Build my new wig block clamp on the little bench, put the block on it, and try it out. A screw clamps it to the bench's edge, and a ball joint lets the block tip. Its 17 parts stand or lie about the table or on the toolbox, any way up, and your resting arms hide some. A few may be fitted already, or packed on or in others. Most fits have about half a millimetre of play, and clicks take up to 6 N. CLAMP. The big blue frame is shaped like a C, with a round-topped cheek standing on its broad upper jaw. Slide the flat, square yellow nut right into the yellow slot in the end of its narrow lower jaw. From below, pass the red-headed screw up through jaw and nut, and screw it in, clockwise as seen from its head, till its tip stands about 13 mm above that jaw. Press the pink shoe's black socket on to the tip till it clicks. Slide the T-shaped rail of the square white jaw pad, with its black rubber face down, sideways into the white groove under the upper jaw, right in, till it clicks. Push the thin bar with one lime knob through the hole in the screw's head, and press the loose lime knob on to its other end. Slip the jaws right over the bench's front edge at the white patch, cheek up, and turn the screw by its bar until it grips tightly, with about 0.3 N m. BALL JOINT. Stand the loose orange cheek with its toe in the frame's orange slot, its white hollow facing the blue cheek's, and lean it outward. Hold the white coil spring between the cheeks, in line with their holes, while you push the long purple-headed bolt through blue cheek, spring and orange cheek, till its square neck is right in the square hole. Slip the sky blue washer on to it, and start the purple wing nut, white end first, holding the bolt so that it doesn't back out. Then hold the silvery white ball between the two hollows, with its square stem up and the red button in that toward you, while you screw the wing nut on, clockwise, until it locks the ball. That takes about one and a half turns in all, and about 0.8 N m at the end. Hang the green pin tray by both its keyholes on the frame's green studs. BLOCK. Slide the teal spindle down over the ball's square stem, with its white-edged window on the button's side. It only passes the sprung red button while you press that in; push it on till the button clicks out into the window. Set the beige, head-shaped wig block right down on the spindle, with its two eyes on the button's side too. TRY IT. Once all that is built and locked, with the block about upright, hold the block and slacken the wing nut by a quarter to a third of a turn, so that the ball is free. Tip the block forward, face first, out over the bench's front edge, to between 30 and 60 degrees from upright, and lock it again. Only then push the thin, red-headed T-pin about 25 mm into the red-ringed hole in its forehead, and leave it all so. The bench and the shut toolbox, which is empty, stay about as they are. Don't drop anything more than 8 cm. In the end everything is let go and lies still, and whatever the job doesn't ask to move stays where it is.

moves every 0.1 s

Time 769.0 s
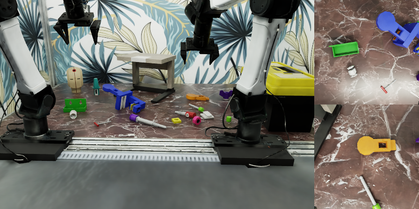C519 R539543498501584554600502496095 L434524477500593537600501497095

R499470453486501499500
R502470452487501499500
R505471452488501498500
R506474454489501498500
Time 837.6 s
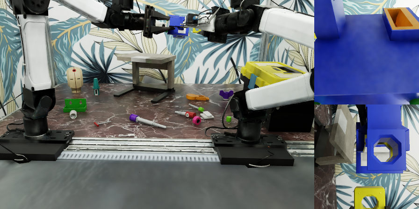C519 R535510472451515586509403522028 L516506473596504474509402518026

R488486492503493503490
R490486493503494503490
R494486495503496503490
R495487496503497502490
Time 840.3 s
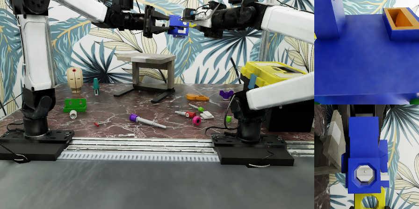C519 R530505470446510584510402518028 L516506473596504474509402518026

R497505500
R497506499
R498507498
R498506498
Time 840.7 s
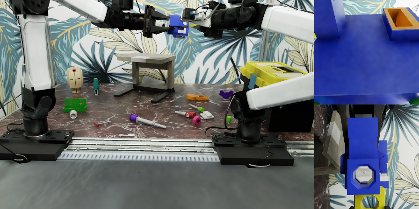C519 R530505470447510584510402518028 L516506473596504473509402518026

R498504498
R499503500
R500501501
R500502503
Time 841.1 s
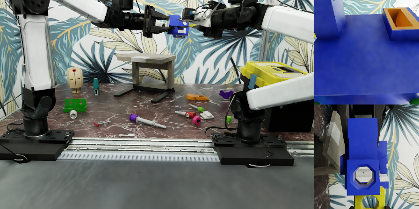C519 R530505470447510584510402518028 L516506473596504473509402518026

R499502503
R498504503
R497505501
R498506499
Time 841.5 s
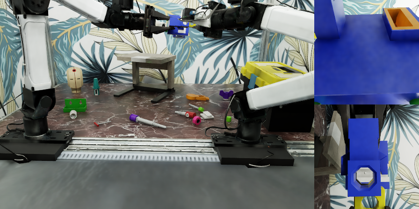C519 R530505470446510584510402518028 L516506473596504474509402518026

R498508498
R499508497
R498507496498499499490
R499505498
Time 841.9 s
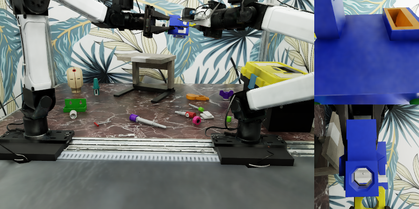C519 R530504470446509584511402517028 L516506473596504473509402518026

R500504499
R501502502498499499490
R500501504499500499490
R497501503
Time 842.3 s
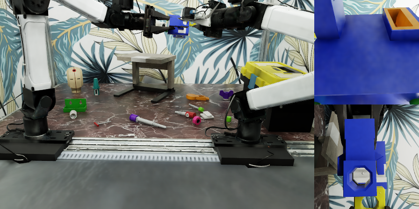C519 R530504470446509584511402518028 L516506473596504473509402518026

R495503502499501499490
R494502502
R493501502
R494501503
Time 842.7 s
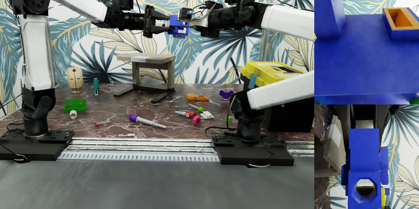C519 R528505470446510584510402518028 L516506473596504474509402518026

R494501502
R493501502500501501490
R490501501
R486500499500497501490
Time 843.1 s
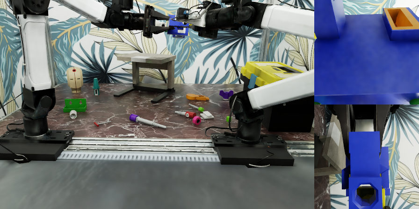C519 R527505470449510585510402518028 L516506473596504474509402518026

R483499496500494500490
R480498493500491500490
R477497491501489500490 L501500498
R477497491501488500490 L501500498
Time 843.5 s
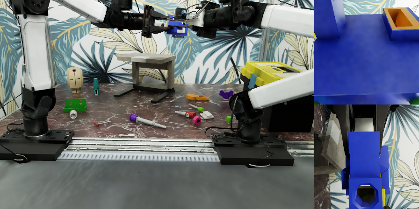C519 R526505471451510587511402518028 L515506474596504474509402518026

R478497491500488500490 L501500498
R478498491500488500490 L502500498
R479498491500487500490 L502500498
R479498491500487500490 L502501498
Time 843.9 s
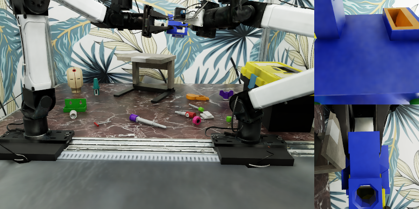C519 R526505471452510587511402518028 L515505474596504473509402518026

R482499493500488500490 L502501498
R484500494500489500490 L502501498
R487502495500490500490 L502501498
R489503496500491500490 L502501498
R492504497499492500490 L502501498
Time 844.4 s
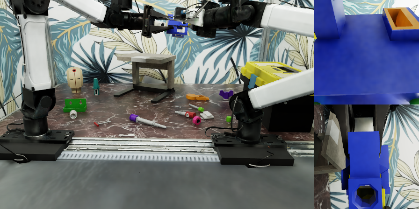C519 R526504471452510587511402518028 L515505474596504474509402518026

R494504498499493500490 L502501498
R493504497499493500490 L501501497
R491504496499493500490 L500501497
R491504496500493500490 L499501497
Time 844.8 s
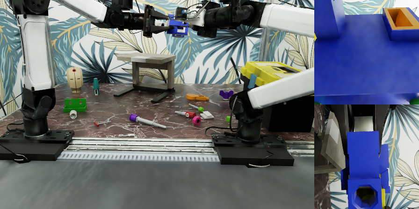C519 R527504471452511587511402518028 L516505474597504476509402518026

R491504496500493500490 L499501497
R491504496500493500490 L499501497
R491504496500493500490 L499501497
R491504496500494500490 L499501497
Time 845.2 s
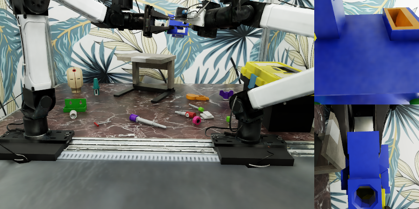C519 R527505472451511587511402518028 L516506474597504476509402518026

R491504496500494500490 L499501497
R491503496500494500490 L499501497
R491503496500494500490 L499501497
R491503496500494500490 L499500497
R491503496500494500490 L499500497
R491503496500494500490 L499501497
R491503495500493500490 L499501498
R491503495500491500490 L499500497
R493503495500491500490 L499500497
R494504496500491499490 L499500497
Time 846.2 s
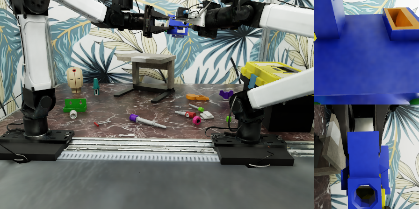C519 R527505472449511585511402519028 L516506474597504476509402518026

R497503497501492499490 L499500497
R499503497501493499490 L499500497
R501503498501495499490 L499500498
R503503500501497498490 L499499498
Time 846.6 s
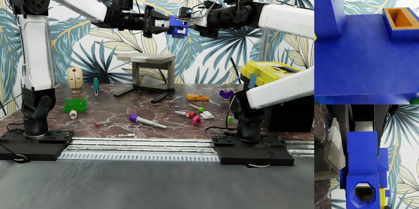C519 R527505471445511583511403520028 L516506474597505475509402518026

R503503500
R502503500
R502503500
R502503501
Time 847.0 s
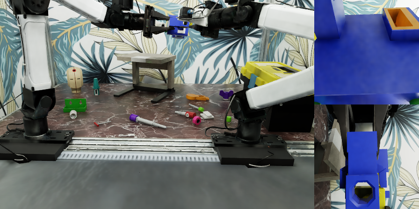C519 R527505471443510581510403520028 L516506474597505475510402518026

R502503500
R502503501
R503503501
R503504501
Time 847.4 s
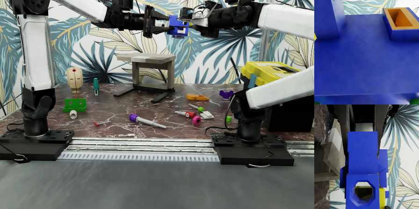C519 R527505471443510581509402519028 L516506474597505475510402518026

R501504500
R501503501
R502503501
R502503502
R501503501
R501503501
R501503501500503500490
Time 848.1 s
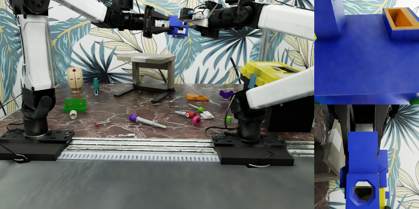C519 R527505471442510581509402519028 L516506474597505475510402518026

R501503501499504500490
R500503501499504500490
R500503501499503500490
R499503500
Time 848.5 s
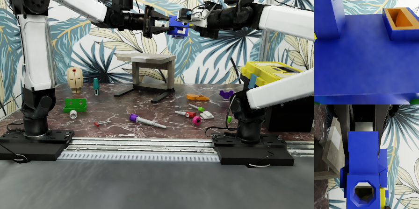C519 R527505471444510583509402518028 L516506474597505475510402519026

R498503499
R497503499
R497503499
R497503499
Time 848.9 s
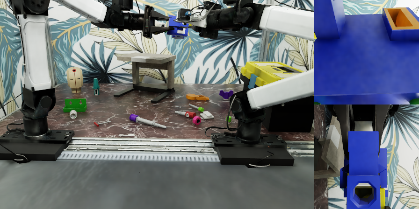C519 R527505471446509584509402517028 L516506474597505474510402519026

R497503500
R497503499
R497504499
R497504499
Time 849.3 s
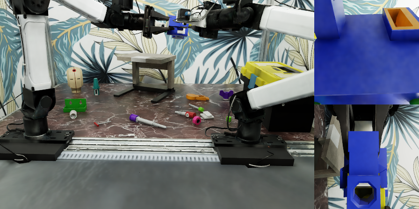C519 R527505471446509584509402517028 L516506474597505474510402519026

R497505499498499501490
R497504498497498501490
R497504498497498501490
R497503499
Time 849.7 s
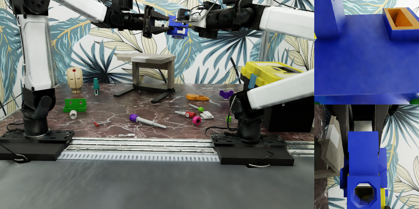C519 R527505471447509584510402517028 L516506474597505474510402519026

R498503499498499500490
R498502500
R498502501
R497503500
R496503499
R496504499
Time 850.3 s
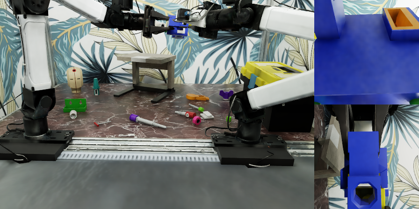C519 R527505471447509584511402517028 L516506474597505474510402519026

R497504499
R496504498498498500490
R496504498498497500490
R496503498498497500490
R496503499498497499490
R497502500498498500490
R498501501
R496501501
R493501500499499500490
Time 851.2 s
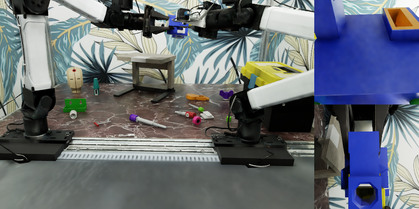C519 R527505471447509584511402517028 L516506474597505474509402518026

R490501499
R489501500499498500490
R486501498499496500490
R483501497499494499490 L501502501
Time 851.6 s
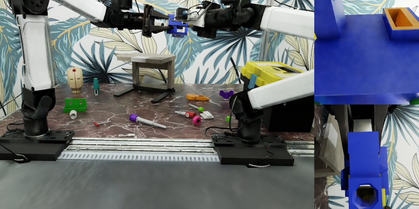C519 R526504471449508586512402516028 L515505474597504475509402518026

R480500495499492499490 L502503500
R478499493499490499490 L502503500
R474498490499488499490 L503503500
R471497488499486499490 L503503500
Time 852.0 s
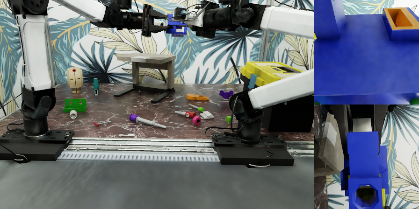C519 R526504471451508587512402515028 L515505474596504474509402518026

R472498489499486499490 L504504500
R474499490499485499490 L505505501
R475500491499485498490 L506506502
R475501490498485498490 L506507501
R479503493498487498490 L506507501
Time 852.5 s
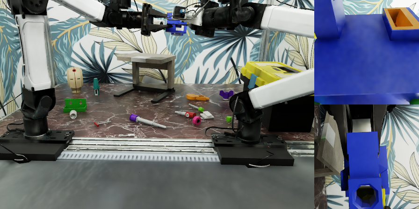C519 R525503470451507587513402515028 L514504473596503474508402517026

R483504495498488498490 L506507502498499502490
R486506496497489498490 L506507502498499502490
R486506496497489498490 L506507501498499502490
R488507497497491498490 L506507501498499502490
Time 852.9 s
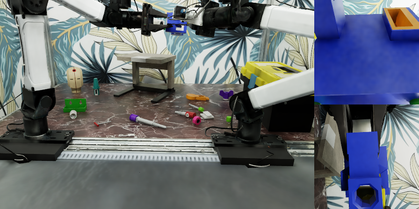C519 R525503471450507586513402515028 L514504474597503474508402517026

R490507498497493498490 L506507501498499502490
R492508499497494498490 L505507500
R494509500497494498490 L504507500
R494509500497494498490 L503507500
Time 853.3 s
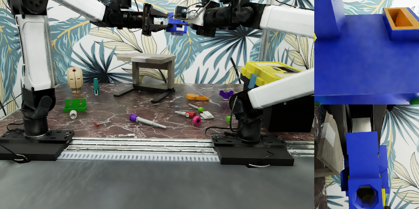C519 R526503471450507586513402515028 L515504474597504476508402517026

R492509499497494498490 L503507499498501502490
R491509498497494498490 L502507499498502502490
R492509498497495498490 L502506498499502502490
R492509498497495498490 L502506498
